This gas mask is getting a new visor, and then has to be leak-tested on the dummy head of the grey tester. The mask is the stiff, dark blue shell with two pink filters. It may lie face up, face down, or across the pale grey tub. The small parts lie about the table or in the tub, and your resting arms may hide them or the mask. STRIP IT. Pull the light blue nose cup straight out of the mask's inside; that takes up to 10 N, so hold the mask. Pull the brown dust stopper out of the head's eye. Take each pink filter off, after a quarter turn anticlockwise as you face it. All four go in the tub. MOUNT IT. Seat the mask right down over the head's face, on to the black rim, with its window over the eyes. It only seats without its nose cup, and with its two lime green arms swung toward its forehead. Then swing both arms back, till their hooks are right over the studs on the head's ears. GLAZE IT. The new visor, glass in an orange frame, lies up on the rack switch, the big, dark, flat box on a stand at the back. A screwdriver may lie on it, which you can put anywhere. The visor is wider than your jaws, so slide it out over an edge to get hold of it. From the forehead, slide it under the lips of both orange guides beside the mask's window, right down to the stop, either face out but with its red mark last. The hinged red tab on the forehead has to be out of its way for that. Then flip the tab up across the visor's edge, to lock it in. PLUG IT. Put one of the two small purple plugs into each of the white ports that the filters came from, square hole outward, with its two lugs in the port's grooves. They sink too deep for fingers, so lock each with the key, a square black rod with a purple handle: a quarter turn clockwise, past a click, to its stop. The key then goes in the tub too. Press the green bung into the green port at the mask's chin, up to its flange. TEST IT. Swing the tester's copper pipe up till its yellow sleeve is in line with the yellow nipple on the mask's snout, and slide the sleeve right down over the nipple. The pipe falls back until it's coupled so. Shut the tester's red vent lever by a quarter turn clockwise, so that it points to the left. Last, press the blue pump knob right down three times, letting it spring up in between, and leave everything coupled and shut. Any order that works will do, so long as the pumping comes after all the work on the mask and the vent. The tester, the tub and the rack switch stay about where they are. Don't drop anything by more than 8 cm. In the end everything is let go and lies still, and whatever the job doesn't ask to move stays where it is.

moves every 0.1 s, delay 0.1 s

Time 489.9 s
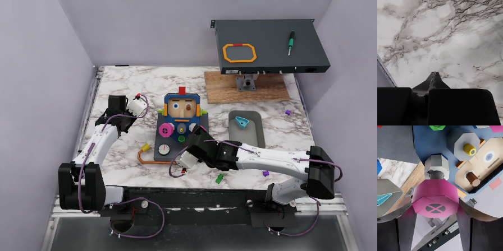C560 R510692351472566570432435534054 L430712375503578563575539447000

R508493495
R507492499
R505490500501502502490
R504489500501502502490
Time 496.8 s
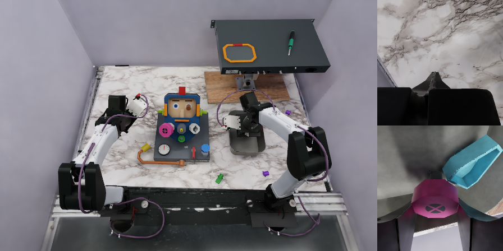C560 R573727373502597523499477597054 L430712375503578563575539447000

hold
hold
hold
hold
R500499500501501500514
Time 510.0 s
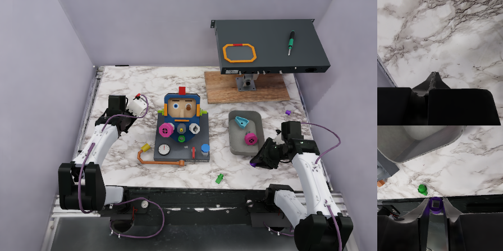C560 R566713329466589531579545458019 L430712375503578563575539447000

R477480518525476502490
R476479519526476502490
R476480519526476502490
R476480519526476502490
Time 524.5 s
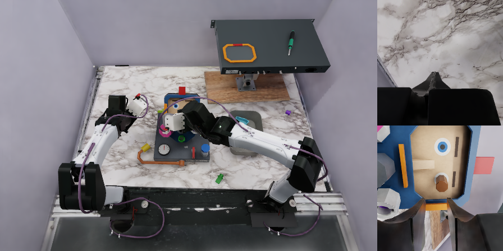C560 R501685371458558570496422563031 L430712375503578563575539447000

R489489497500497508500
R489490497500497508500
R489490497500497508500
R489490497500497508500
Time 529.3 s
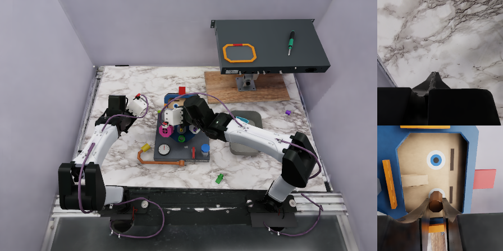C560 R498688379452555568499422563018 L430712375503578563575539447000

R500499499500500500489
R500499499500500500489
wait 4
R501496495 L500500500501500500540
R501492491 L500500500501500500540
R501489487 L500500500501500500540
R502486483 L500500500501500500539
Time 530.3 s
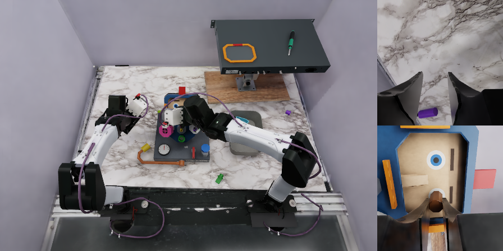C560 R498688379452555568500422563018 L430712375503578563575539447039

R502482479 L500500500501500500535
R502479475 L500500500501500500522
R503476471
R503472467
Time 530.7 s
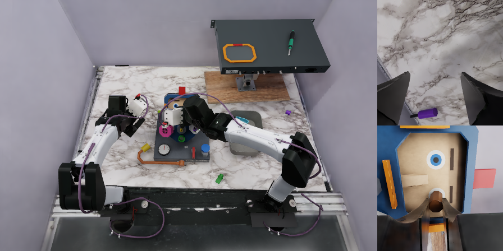C560 R498688378452555569500422562018 L430712375503578563575540447076

R503470464 L506494487501501499500
R503468461 L512490474501503498500
R503468462 L516488466501504498500
R518473476497502501490 L521488463500504497500
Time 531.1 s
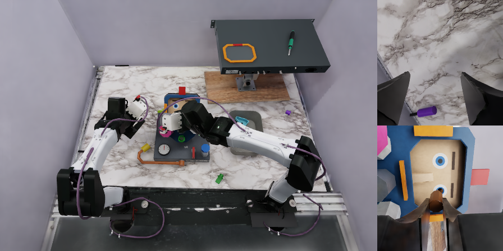C560 R496683369450555567498422562018 L431710372504575566575541448076

R532477486496507500490 L522494462498504497500
R542475484495508500490 L523498460495504497500
R536474486496507501490 L516503467494502498500
R539475486496507501490 L516500470494501498500
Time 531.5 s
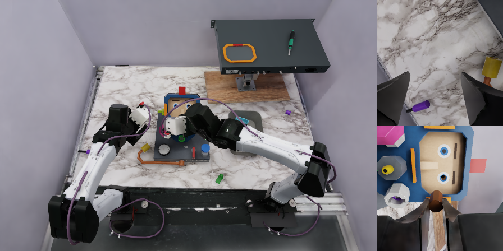C560 R502678363451557565498424565018 L439704363512571569572542445076

R541479487495508500490 L518500470494501498500
R546481485494509499490 L523498467495502498500
R539481489495508500490 L518499473495501498500
R541481489495508500490 L518497477496501498500
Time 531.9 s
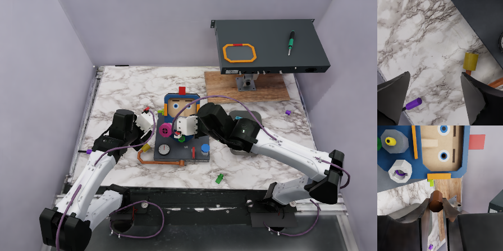C560 R512674358454561565500427569018 L446701355518570569570540441076

R543483490494508500490 L519497480496500499500
R549486489493509500490 L526493480497502498500
R540487490494507500490 L520490484
R540489490493507501490 L520485491499499498500
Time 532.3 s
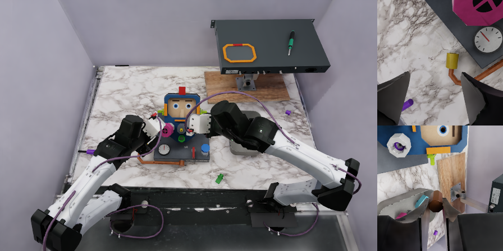C560 R524670355459564565505430572018 L454700349524571566567538436076

R541493491491506501490 L523482496500499498500
R548498492490508500490 L531481497501501497500
R539497492492506500490 L524485498
R537501494491505501490 L523486503500499498500
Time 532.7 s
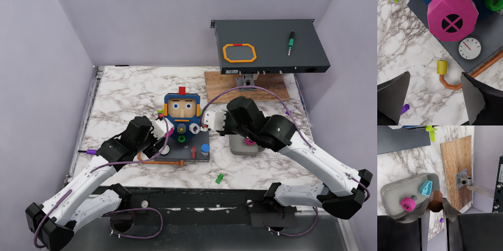C560 R537669354464568564511435575018 L462695347529569567565537434076

R536508497490505501490 L524485509500499498500
R542514502488506500490 L532480512502501497500
R532512500491504499490 L527483510502500497500
R526520501490501499490 L517487508502499498500
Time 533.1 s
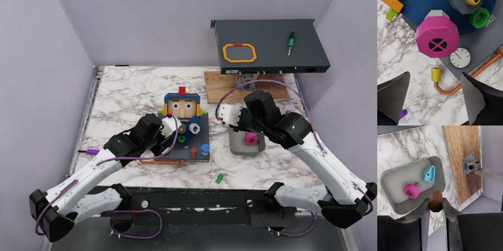C560 R549669355468572562520441578018 L470693348531569565564535431076

R523528504489500498490 L507490506502498498500
R528535510488502499490 L503491505502497499500
R523528509491502499490 L503491505502498499500
R515529511491500499490 L503491505502498499500
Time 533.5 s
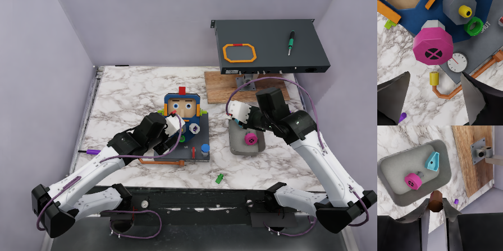C560 R559676357473577558525448582018 L472692349532569565564535431076

R510530516492499500490 L503493504
R514535522492501501490 L503496502
R512529520494501501490
R508527522495500501490
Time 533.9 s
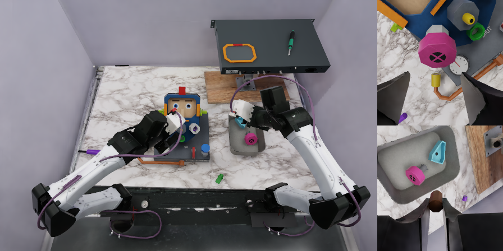C560 R565686361476583551528456585018 L473690350532568567565536433076

R505526525497500502490
R508533529496501502490
R507529523496501501490
R505529524496500501490
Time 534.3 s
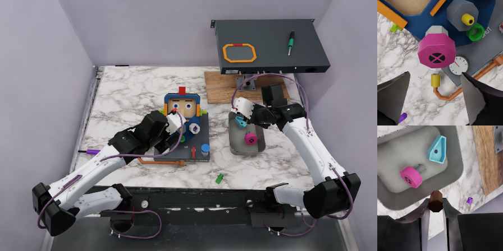C560 R569695367478586547531461587018 L473690350532568567565536433076

R503528526498500502490
R504535529497501502490
R503530522497501501490
R501526517
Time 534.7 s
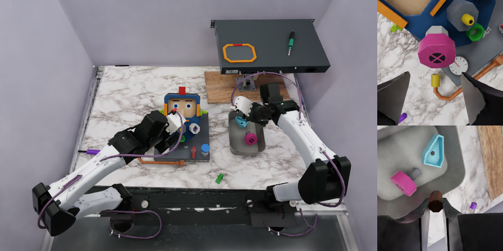C560 R571704374479588543533465588018 L473690350532568567565536433076

R500520513500500502490
R501523512
R501528512
R501529509
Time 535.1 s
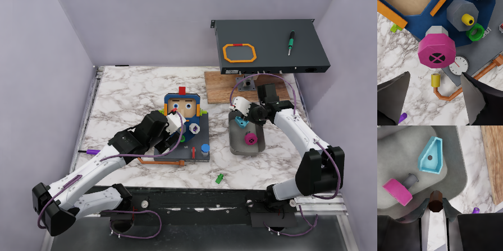C560 R571711377479588543534465588018 L473690350532568567565536433076

R500526508499499501490
R499523506
R499522506
R499516504
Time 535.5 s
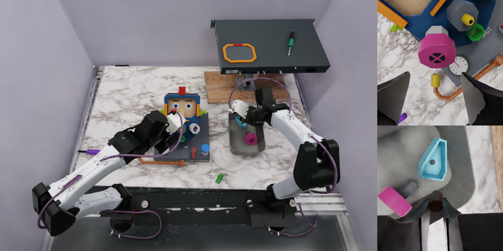C560 R572718378479588542534466588018 L473690350532568567565536433076

R500516503
R500514503
R500516502
R500517501
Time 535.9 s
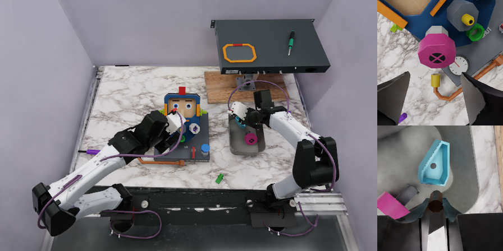C560 R571722379479588543534466588018 L473690350532568567565536433076

R500515501
R500514502
R500513501
R500512501
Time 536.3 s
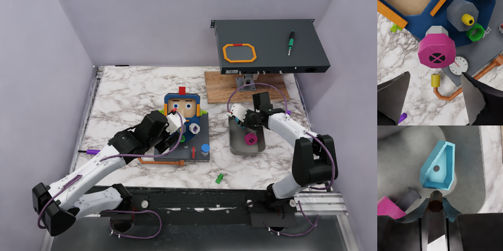C560 R571725379479588543534466588018 L473690350532568567565536433076

R500510500
R500507500
R500506500
R500506499
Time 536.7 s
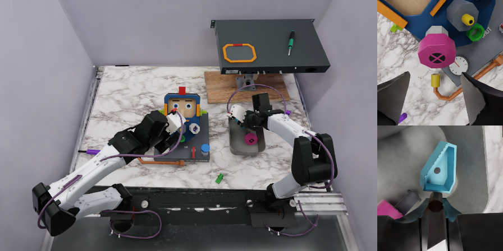C560 R571727379479588543534465587018 L473690350532568567565536433076

R500506499
R500506499
R500506498
R500503499
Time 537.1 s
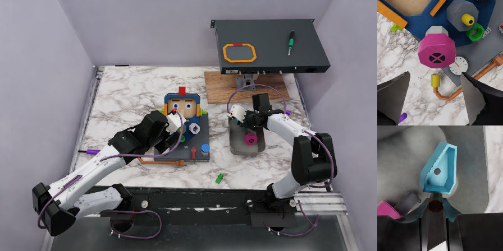C560 R571727379479588542534466588018 L473690350532568567565536433076

hold
hold
hold
hold
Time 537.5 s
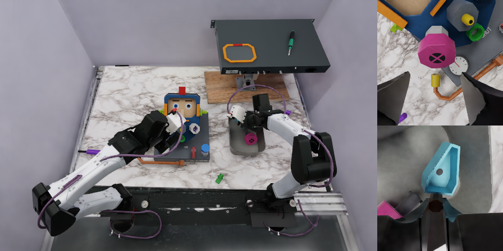C560 R571728379478588542533467588018 L473690350532568567565536433076

R500499500500501500514 L499501500
R501499500500501500514
R500499500500501500512
hold
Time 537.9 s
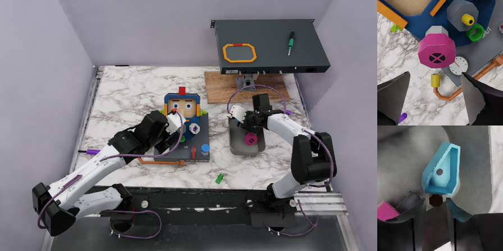C560 R571728379478588542533467588030 L473690350532568567565536433076

R500487500
R501476500
R501476500
R500468502
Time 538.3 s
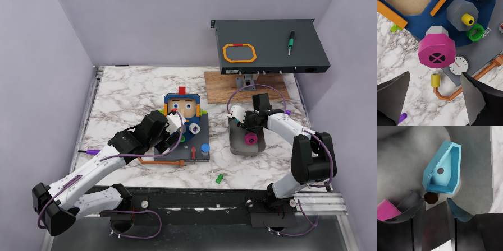C560 R571727379478589541533468589030 L473690350532568567565536433076

R500467500
R501467499
R501472498
R501476497
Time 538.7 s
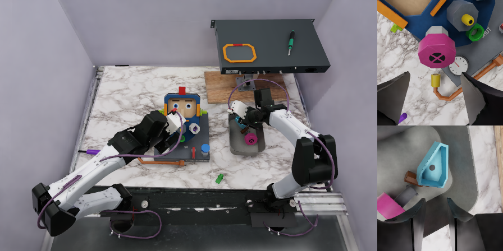C560 R571721380478588541533467588030 L473690350532567567565536433076

R501479496
R501478497
R501476499
R500476499
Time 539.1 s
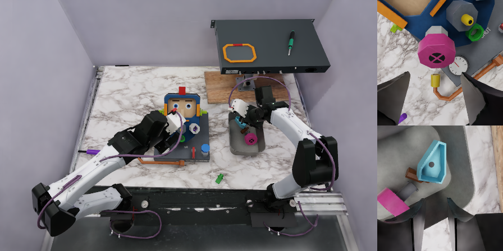C560 R571718379478589540533468589030 L473690350532567567565535433076

R500477499
R501478499
R501481499
R501483499
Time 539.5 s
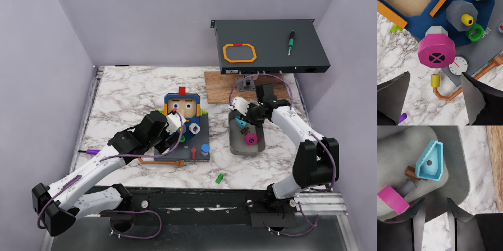C560 R571715380478589540533468589030 L473690350532567567565535433076

R501485498
R500486499
R500485500
R500485500
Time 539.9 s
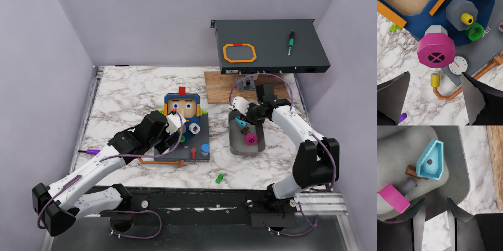C560 R571714379478589539533469589030 L473691350532568566565535433076

R500487500
R500492500
R501498499
R501502499
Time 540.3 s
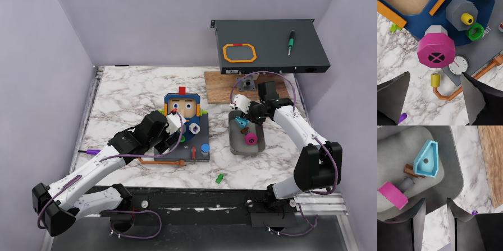C560 R571710380478588542534466588030 L473691350532568566565535433076

R500503500
R500502501
R500502501
R500502501
R500502501
R500502501
R500502501
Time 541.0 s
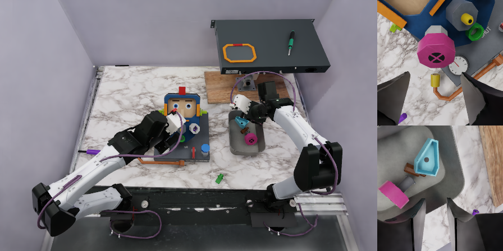C560 R572710379478588542534467588030 L473691350532568566565535433076

R499502501
R499502501 L504502505500498497500
L508505511499497494500
L510509514499497494500
L510511515499498495500
L509511512499499497500
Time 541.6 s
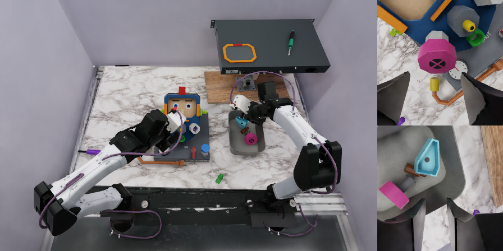C560 R572711379478588541534467588030 L474692352533567567566534434076

L507506508500499497500
L506505507
L504506507
L504508507499499499500
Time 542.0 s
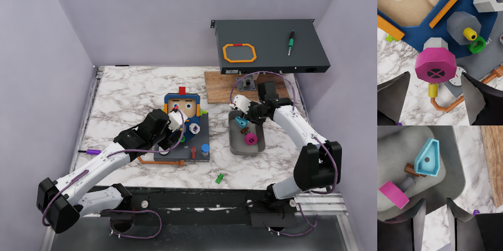C560 R572711379478588541534467588030 L476694354534566567567533434076

L503510507498499500500
L504509507
L502507505
L502505503
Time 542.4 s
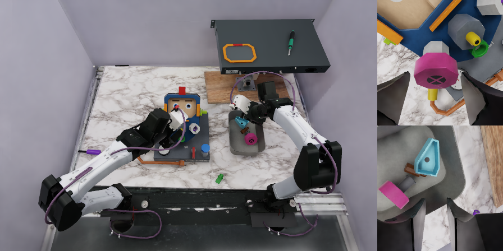C560 R572711379478588541534467588030 L476696356533566567568533434076

L501503502
L501502501
L501502501
L501503501
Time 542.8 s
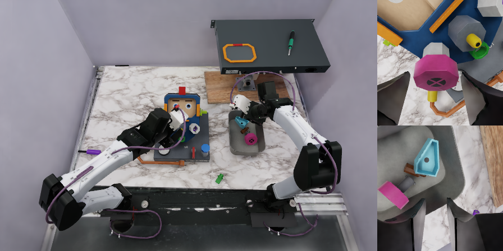C560 R572711379478588542534467588030 L477697357533566567568532434076

L501503501
L500502501
hold
hold
hold
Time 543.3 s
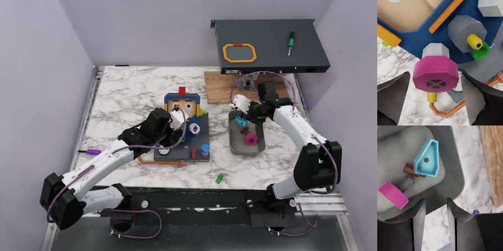C560 R572711379478588542534467588030 L477697357533567567568532434076

L501500499500500500464
L500500500500500500464
L500500499500500500474
L500500500500499500487
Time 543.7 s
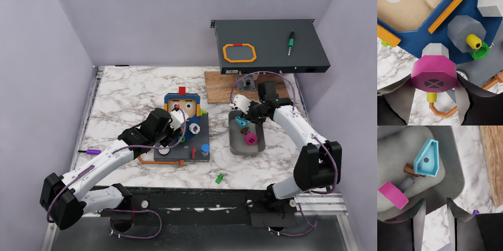C560 R572711379478588542534467588030 L477697357533567566568532434054

L500500500500500500487
L500500500500499500487
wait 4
L499500500494488488490
L499500500488476476490
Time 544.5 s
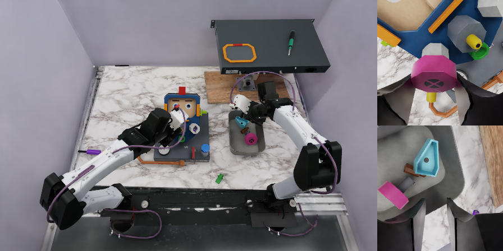C560 R572711379478588542534467588030 L477697357533567566569531434054

L500499500482466465490
L501499500479461459490
L501499499478458457490
L501499500478456456490
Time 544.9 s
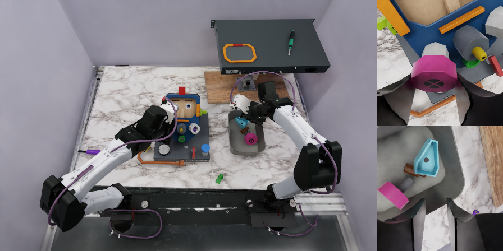C560 R572711379478588542534467588030 L477697357534567566589499455054

L501499500478455455490
L500500499478455455490
L500500499478456455490
L500500500477456455490
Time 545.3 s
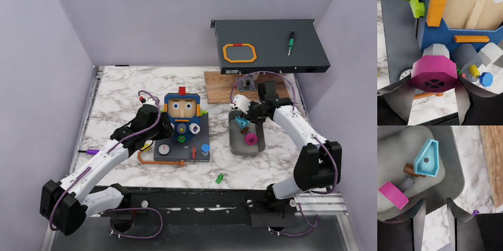C560 R572711379478588542534467588030 L477697357533567566590456500054

L500499500483468467490
L500499499489480480490
L499499499495490491490
L499499498498496497490
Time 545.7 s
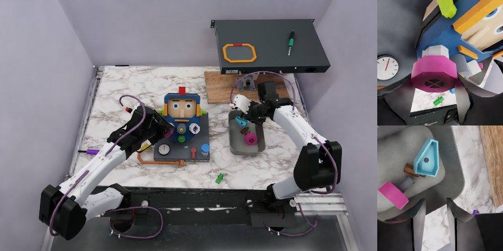C560 R572711379478588542534467588030 L477697357533568566568435533054

L498497497500499500490
L497496495501501501490
L496494494501502502490
L494493492502502503490
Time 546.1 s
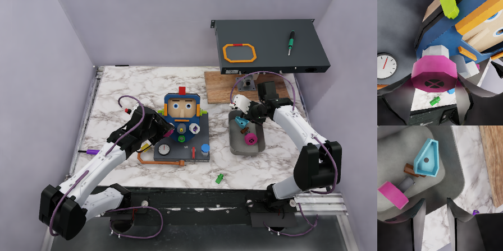C560 R572711379478588542534467588030 L477697357533568566566434535054

L492486486502502503490
L489481480502502503490
L486476477501502503490
L484474475501501503490
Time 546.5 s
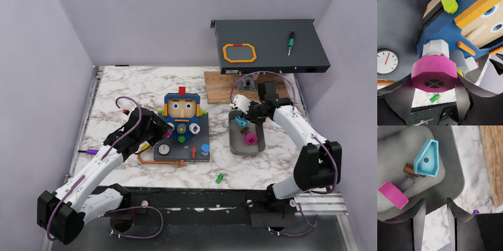C560 R572711379478588542534467588030 L475694354534567566566433535054

L488480481500501504490
L491487487501501504490
L495493493501502503490
L498494496501502503490
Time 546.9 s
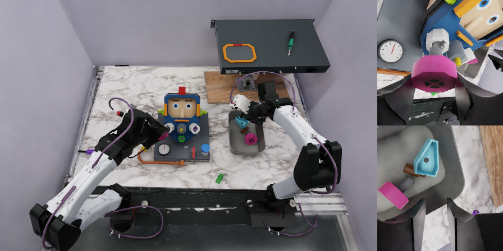C560 R572711379478588542534467588030 L472690350533568566566434535054

L499493497502502502490
L499492497502502502490
L500492498503502501490
L500492499503502501490
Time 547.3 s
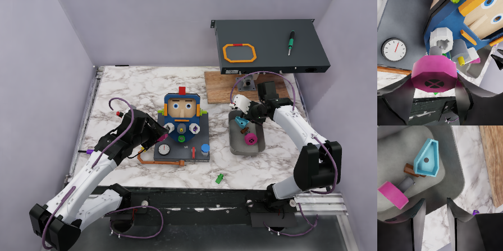C560 R572711379478588542534467588030 L472690349532569565567435536054

L501494500
L501497500
hold
hold
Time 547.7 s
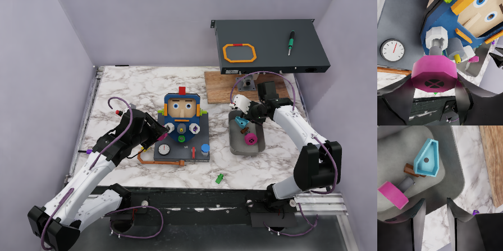C560 R572711379478588542534467588030 L472688349533567567568435533054

hold
hold
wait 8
R508495495502507503519 L503489501501506504490
R516490490503515505519 L507477502503513508490
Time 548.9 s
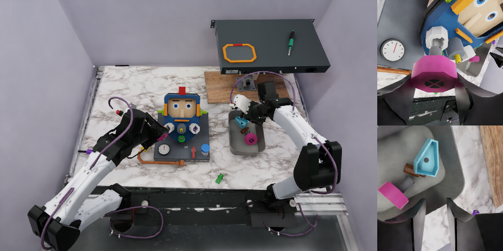C560 R572711379478588542534467588033 L472688349532568566569435533054

R522487487505522508515 L512468504506519512490
R528485485506526509500 L516465503507523513490
R529488488506528509500 L518472500507525514490
R528493491506528510500 L520479500506526516490
